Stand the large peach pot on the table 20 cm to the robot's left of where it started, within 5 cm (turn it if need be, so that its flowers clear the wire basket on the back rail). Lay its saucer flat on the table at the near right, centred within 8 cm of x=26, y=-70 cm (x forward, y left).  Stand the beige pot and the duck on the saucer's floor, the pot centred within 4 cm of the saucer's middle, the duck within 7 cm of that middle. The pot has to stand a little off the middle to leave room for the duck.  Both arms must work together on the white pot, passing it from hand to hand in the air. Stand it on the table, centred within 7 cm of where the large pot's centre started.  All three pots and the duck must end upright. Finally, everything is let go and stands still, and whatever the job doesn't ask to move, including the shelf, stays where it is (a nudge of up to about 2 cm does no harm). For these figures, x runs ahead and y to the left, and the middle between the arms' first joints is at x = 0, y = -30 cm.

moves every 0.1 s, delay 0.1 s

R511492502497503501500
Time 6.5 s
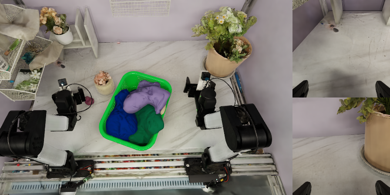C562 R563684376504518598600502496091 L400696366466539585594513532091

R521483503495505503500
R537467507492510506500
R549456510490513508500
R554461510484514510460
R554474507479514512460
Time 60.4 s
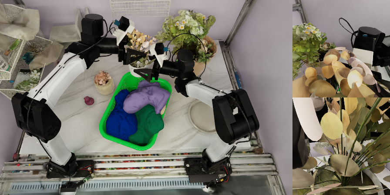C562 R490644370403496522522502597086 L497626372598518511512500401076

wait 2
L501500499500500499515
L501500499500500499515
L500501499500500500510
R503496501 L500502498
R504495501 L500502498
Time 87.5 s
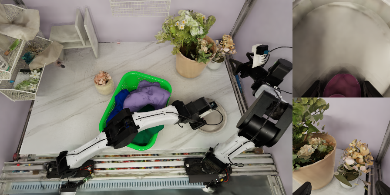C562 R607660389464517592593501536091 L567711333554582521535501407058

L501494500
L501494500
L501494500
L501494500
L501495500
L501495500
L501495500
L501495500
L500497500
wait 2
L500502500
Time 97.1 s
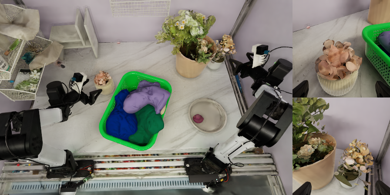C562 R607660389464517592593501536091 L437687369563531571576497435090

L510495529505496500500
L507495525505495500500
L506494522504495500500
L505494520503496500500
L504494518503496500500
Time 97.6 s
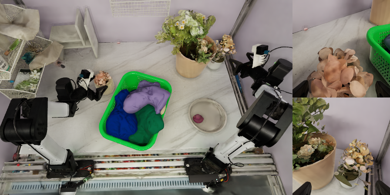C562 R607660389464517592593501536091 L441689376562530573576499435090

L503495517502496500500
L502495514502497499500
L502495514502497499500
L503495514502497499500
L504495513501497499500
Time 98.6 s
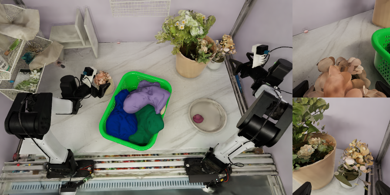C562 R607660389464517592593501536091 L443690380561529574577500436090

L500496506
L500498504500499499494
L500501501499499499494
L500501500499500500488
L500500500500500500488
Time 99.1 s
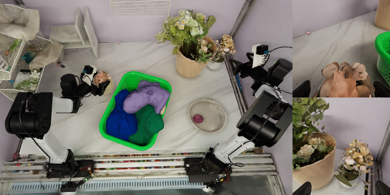C562 R607660389464517592593501536091 L443689381560528575578500438083

L500500500500500500488
L500500500500500500488
L499500500500500500488
L499500500500500500488
L499500500500500500494
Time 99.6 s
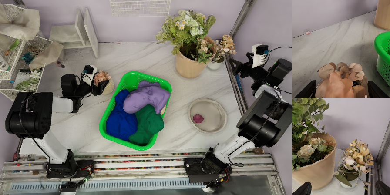C562 R607660389464517592593501536091 L444689381560528575578500437069

L500500500500500500494
L500500500500500500494
L500500500500500500504
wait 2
L500492500
L500484501501500500500
L500471503
L499459504503501500500
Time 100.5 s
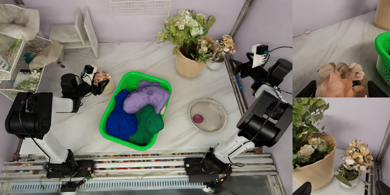C562 R607660389464517592593501536091 L444689381560530574578499438069

L501438507506501500500
L503420511509502500500
L506420510509502500500
L509429506508502500500
L510443501506502500500
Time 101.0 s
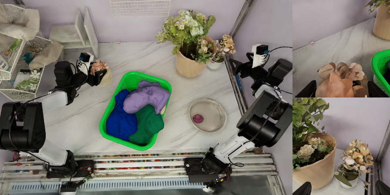C562 R607660389464517592593501536091 L444668386560528575578500438069

L513451499504503500500
L517449499505503499500
L520443499507503499500
L522439498509503499500
L523438497510503498500
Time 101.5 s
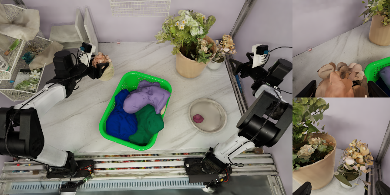C562 R607660389464517592593501536091 L449660386562532572576498435069

L535435495509503498500
L547433493509503498500
L552438491509503497500
L547446490509503497500
L539458492507501496500
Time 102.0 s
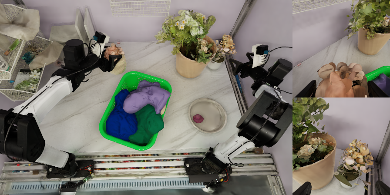C562 R607660389464517592593501536091 L468646385567530568571500430069

L524466497506499497500
L525468499507499496500
L531470498507500496500
L540471496507501496500
L532470497507501496500
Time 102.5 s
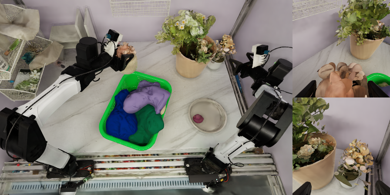C562 R607660389464517592593501536091 L483643381569531566569500428069

L531468497508500495500
L532467497508500495500
L538466497508500494500
L531467497508501494500
L532468496507501494500
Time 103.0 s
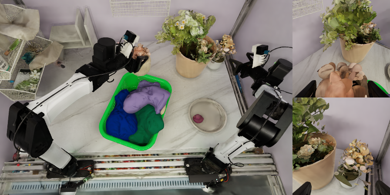C562 R607660389464517592593501536091 L498642378571531563566500425069

L533468496507500494500
L539466496508500494500
L531468495508501493500
L532469494507501493500
L533469494507500493500
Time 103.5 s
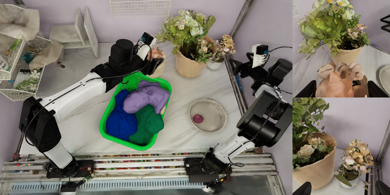C562 R607660389464517592593501536091 L512642375573532560563500422069

L539466495507500493500
L530467495507500493500
L531470491506501493500
L532472491506500492500
L538472491506500492500
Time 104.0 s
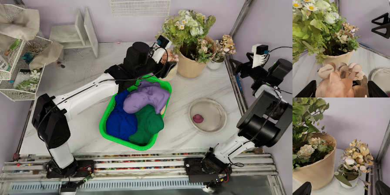C562 R607660389464517592593501536091 L525641372574532559562501421069

L530472493506500492500
L530474489506501492500
L530475488506500492500
L536475486506500491500
L528474489506500491500
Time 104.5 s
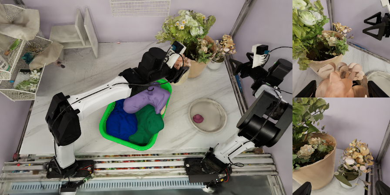C562 R607660389464517592593501536091 L537644367576532557560501420069

L529476487506500491500
L530475487506500490500
L536474486507500489500
L528472490507500489500
L530473487506500489500
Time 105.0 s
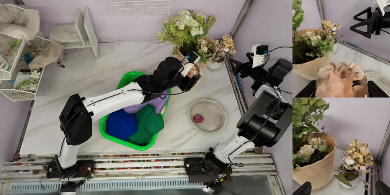C562 R607660389464517592593501536091 L550650360577534554557501418069

L531471487506500488500
L536471486507500488500
L528470488506500488500
L529474486505500489500
L530476487505500489500
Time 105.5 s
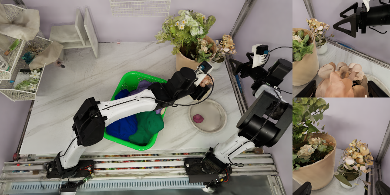C562 R607660389464517592593501536091 L562655352579535551554502416069

L535478486505499489500
L528478488505500490500
L528482485504500491500
L526482487503500491500
L525480490503499491500
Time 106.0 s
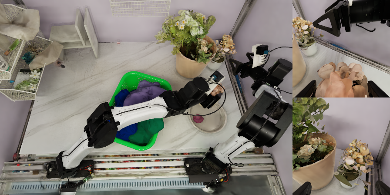C562 R607660389464517592593501536091 L573660346580534550552502415069

L518478492503499491500
L515479493503499492500
L513478495503499493500
L514477496503499492500
L512477496503499492500
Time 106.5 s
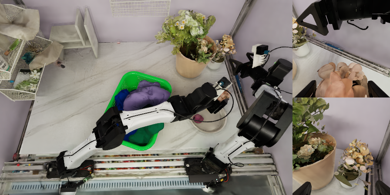C562 R607660389464517592593501536091 L580664343580534549552502414069

L509476496503499492500
L508476496503499492500
L508475497503499492500
L509475498503499492500
L509475497502499492500
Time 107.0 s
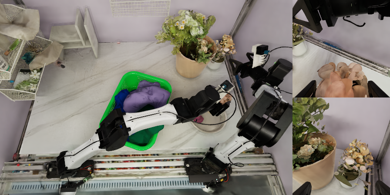C562 R607660389464517592593501536091 L582666341580535549551503414069

L508476497502500492500
L506475498502499492500
L505473499503499492500
L505471500503499492500
L505469500503499491500
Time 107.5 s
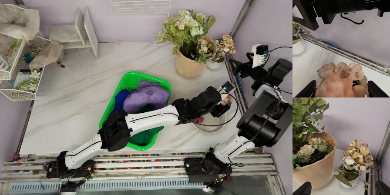C562 R607660389464517592593501536091 L583668340580536548551503414069

L505469500503499491500
L504470500503499491500
L504473500503499492500
L503478500503500493500
L502482500502500494500
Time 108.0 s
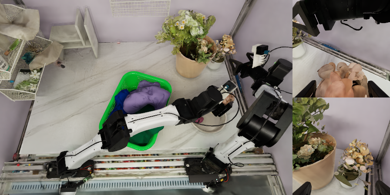C562 R607660389464517592593501536091 L584664340581532549552502414069

L501487501501500496500
L500491501
L499493501
L499495500
L499496500
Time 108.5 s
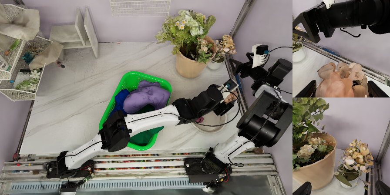C562 R607660389464517592593501536091 L585662340582529550552501414069

L499496500
L499496500
L499496500
L499497500
L499497500
L499497500
L499497500
L499497500
L499497500
L499508500
L498519499
L497531499
L497540498
L498538499
L500532499
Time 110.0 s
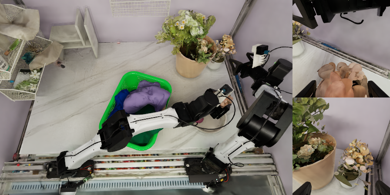C562 R607660389464517592593501536091 L583673340581532550552502414069

L501519500501500497500
L502520500
L501526500
L500530500
L500537500
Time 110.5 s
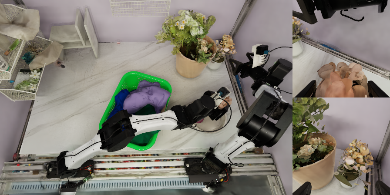C562 R607660389464517592593501536091 L584674340582526550552500415069

L500540499499500503500
L500540499499500503500
L500545499499500505500
L500547499499500505500
L500547500498500506500
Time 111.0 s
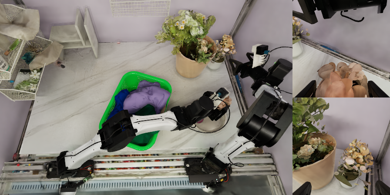C562 R607660389464517592593501536091 L584674340583524550552500415069

L500550499498500506500
L500551499498500507500
L499551499498500507500
L499551499498500507500
L499548499498500506500
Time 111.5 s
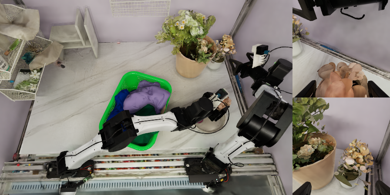C562 R607660389464517592593501536091 L584676340583523550552500415069

L499546499498500506500
L499545499498500506500
L498544499498500507500
L498544499498500507500
L498545499498500507500
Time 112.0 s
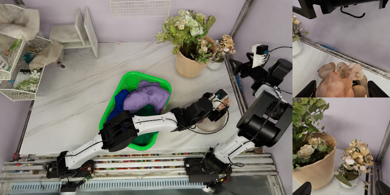C562 R607660389464517592593501536091 L584677340583523551552500415069

L498541499498500507523
L498530499499500505523
L499514499499500503515
L498514499499500504500
L497518499498500506500
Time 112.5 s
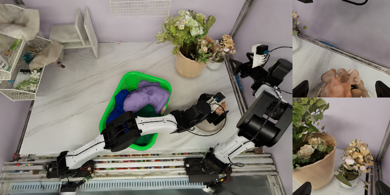C562 R607660389464517592593501536091 L584683340583523550552500415090

L497518499498500506500
L497517499498500506500
L498515499499500505500
L499511499499500504500
L499507499
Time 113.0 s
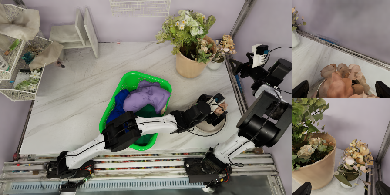C562 R607660389464517592593501536091 L584686340582527550552501415090

L500502500
L500497500
L501496500
L501496500
L501496500
L501496500
L501496500
L501496500
L501496500
L501496500
L497493498
L493489495
L486483491
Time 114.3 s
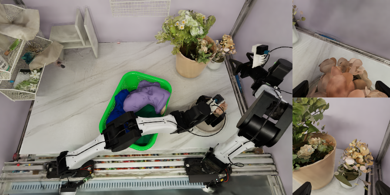C562 R607660389464517592593501536091 L583690340581531550552502415090

L481470488
L478450487502500495500
L477436488502500492500
L471432485501500494500
L464435481500500497500
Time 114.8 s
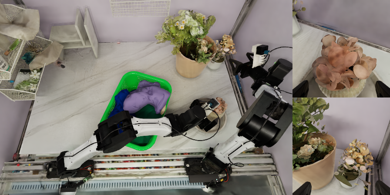C562 R607660389464517592593501536091 L575689334580536549551503414091

L463445480498499499500
L467456482498499501500
L473469486497499502500
L477481490497499503500
L479487492497499503500
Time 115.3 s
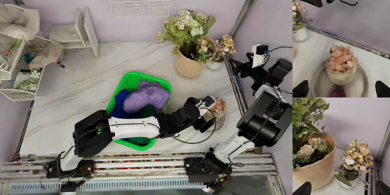C562 R607660389464517592593501536091 L564672328580536548551502414091

L481486493497499502500
L484483493
L486480493499499500500
L488480494
L487482495499500499500
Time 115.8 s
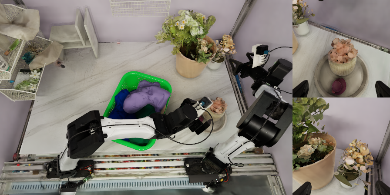C562 R607660389464517592593501536091 L559672326578541548552502414091

L487483495499500500500
L486483495
L489482496
L491483497
L493485497
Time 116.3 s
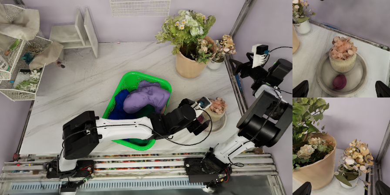C562 R607660389464517592593501536091 L557670324577543548551503414091

L494486498
L494486498
L494485498
L495486498
L497490498
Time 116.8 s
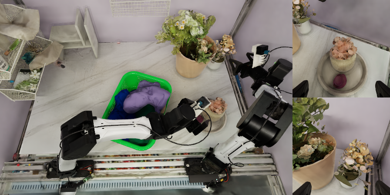C562 R607660389464517592593501536091 L556668324577542548552502414091

L499497499
L500503499
L500505500
L500504500
L501503500
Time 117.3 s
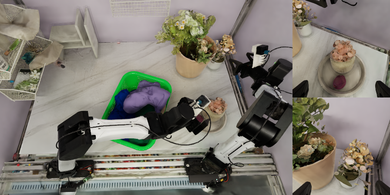C562 R607660389464517592593501536091 L555666324578541548552501414091

L501502500
L501502500
L501502500
L501502500
hold
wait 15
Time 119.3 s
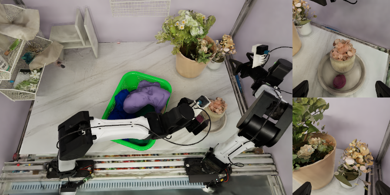C562 R607660389464517592593501536091 L555667324578541548552502414091

done
